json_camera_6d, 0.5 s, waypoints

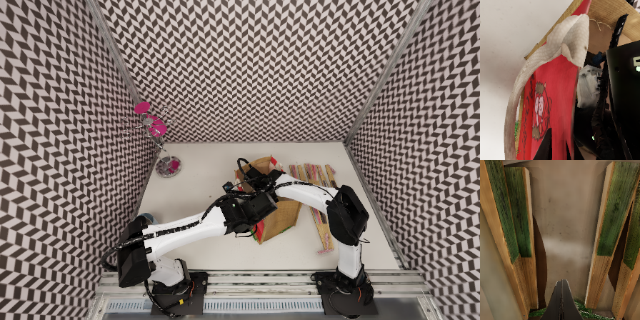R 96 206 870, -4 54 84, 91 -32 25, 0. L 34 161 747, 11 -8 99, 74 -66 -14, 12. Camera 872, -1 -64 -77
{"right": {"position": [0.096, 0.206, 0.870], "rotation": [-0.405, -0.780, 0.477, 0.913, -0.320, 0.251], "gripper": 0.000}, "left": {"position": [0.034, 0.161, 0.747], "rotation": [-0.666, -0.746, 0.010, 0.738, -0.661, -0.137], "gripper": 0.012}}

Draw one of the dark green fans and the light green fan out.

{"right": {"position": [0.080, 0.213, 0.870], "rotation": [-0.397, -0.785, 0.475, 0.896, -0.219, 0.387], "gripper": 0.000}, "left": {"position": [0.034, 0.161, 0.746], "rotation": [-0.666, -0.746, 0.011, 0.738, -0.661, -0.137], "gripper": 0.000}}
